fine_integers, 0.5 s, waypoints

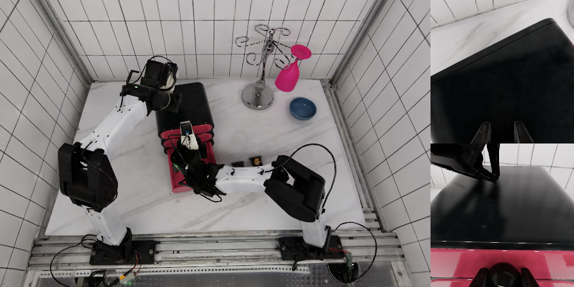R 348 98 158, 95 18 -24, 18 -98 0, 30. L 469 148 201, 60 -20 -78, -31 -95 0, 23. Camera -109 22 884, 50 -2 -86, -3 -100 1
34843,9801,15750,-23835,-2242,-18571,3044,46911,14813,20055,28297,-4495,10017,2267

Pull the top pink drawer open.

26892,8165,15497,-24167,-2274,-18379,2522,46370,14967,17802,28718,-4612,9130,2168
